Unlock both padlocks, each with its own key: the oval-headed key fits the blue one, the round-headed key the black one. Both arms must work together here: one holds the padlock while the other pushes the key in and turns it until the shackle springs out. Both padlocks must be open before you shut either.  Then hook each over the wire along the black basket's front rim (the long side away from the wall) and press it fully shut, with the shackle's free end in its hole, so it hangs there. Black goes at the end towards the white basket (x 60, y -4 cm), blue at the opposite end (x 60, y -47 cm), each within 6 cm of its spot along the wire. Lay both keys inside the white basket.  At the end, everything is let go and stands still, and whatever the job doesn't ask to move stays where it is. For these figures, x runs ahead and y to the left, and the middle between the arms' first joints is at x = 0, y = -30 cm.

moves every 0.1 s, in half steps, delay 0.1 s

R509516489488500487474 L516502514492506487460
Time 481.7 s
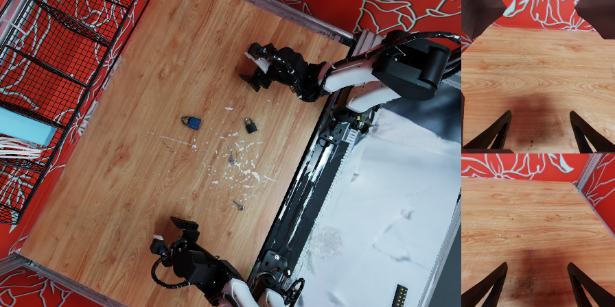C585 R516711344428553544549494587089 L453708210426557536541496591090

R519530477477502477474 L534504526487510476460
R508510473473502479486 L533482550487516478473
R489480477474502487500 L523454567492520485494
R475460477475500495500 L516446572495520491500
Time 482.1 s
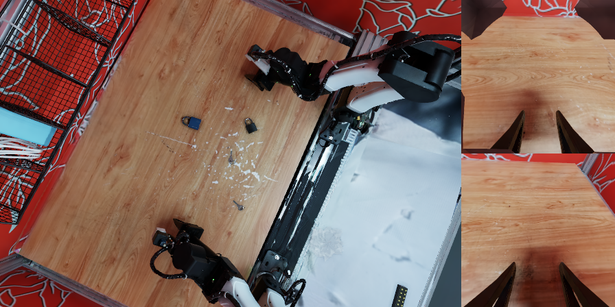C585 R519714342435564541550496587064 L457708214434566537547497588047

R479468481479500497500 L513458553495514493500
R485472476479500495500 L524476555492516489500
R484474472477500493500 L535490562490518485500
R476462471475500495500 L541492575488522486500
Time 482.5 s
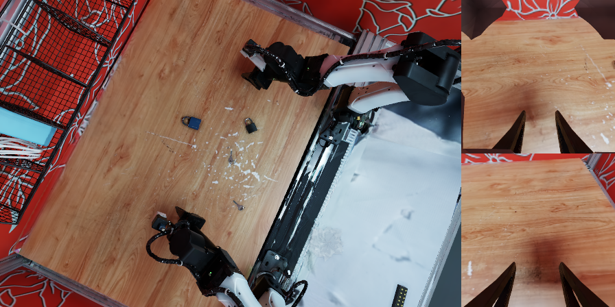C585 R516710340437569535550502586063 L460703225441569542556497583046

R479464479482500498500 L527494553492514489500
R483470476481500497500 L531496548490514489500
R486476472479500495500 L537496551488516489500
R480472470475500495500 L546492568488520487500
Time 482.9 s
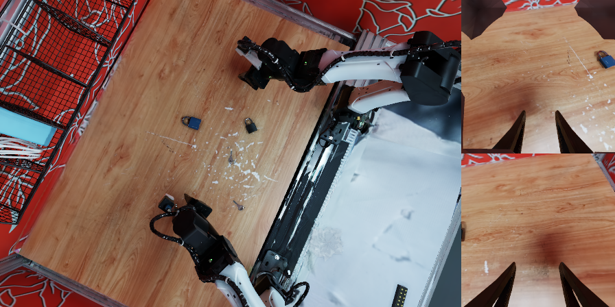C585 R513706338439574530551507586063 L466703234450575544564498577046

R481474476482502498500 L536490556491516491500
R485484476479502495500 L537492549491514491500
R490496469478502489500 L545494548489516491500
R487496467476502487500 L555494561489520491500
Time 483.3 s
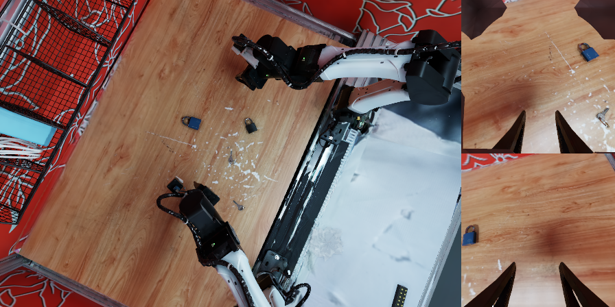C585 R511703335441577524552513585063 L473702243458579545572499569046

R486492474481502493500 L545492550491516493500
R490494473479502491500 L543494547491514495500
R492496471478504489500 L547498546491516495500
R489494465476504487500 L554498557491518495500
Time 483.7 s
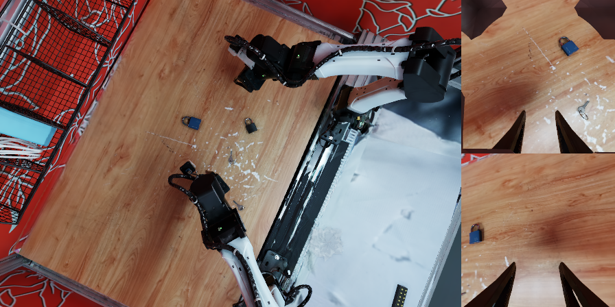C585 R510703332445582519554517582063 L481702252466583545579499561046

R488492459472504486500 L564512556491520495500
R492494455469506482500 L565524550489520493500
R497496464476504485500 L544520528491512495500
R500498460473506481500 L542524527489512495500
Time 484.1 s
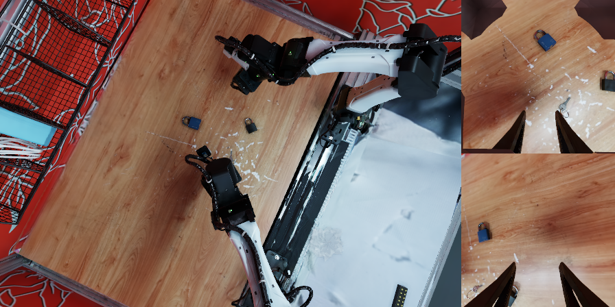C585 R508702328451587511557522579063 L492705260473586544586500551046

R506498455471508480500 L547526530491512495500
R503496449468510476500 L536518527494510497500
R505496445468510474500 L525510519496506499500
R511498446468512470500 L505494509
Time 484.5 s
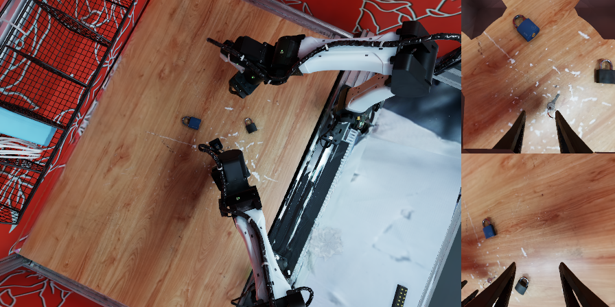C585 R507702323459591502562526574063 L499710263478588541589501545046

R515498445467512468500 L497490508
R521498445469514468500 L495490509
R522498442469514468500 L495490509
R526500442471514466500 L497492506
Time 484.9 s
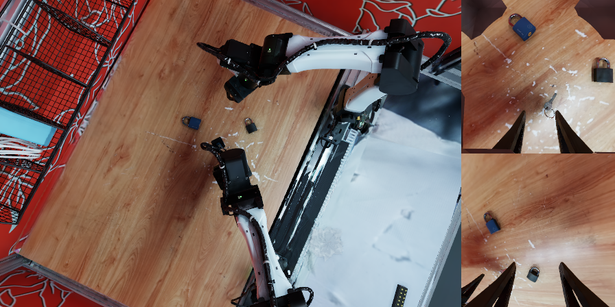C585 R507702317470595493569527568063 L500710264479588542590501544046

R527502444473516463500
R527502448475516465500 L499504496
R528502452477514467500 L499504496
R527500458480512470500
